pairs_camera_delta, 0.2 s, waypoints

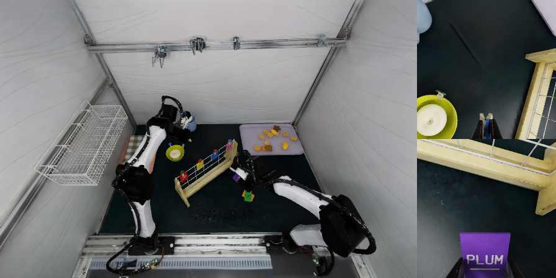R 163 212 876, -39 23 89, 61 -66 44, 35. L -110 -11 896, 43 20 88, 84 28 -47, 6. Camera 895, -2 -64 -77

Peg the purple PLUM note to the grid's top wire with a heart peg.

R: position x=-34 y=-63 z=-18 rotation rx=+12.8 ry=-9.4 rz=+13.2 grip=-11 | L: position x=+60 y=+1 z=-52 rotation rx=+3.1 ry=+2.4 rz=+8.1 grip=-6
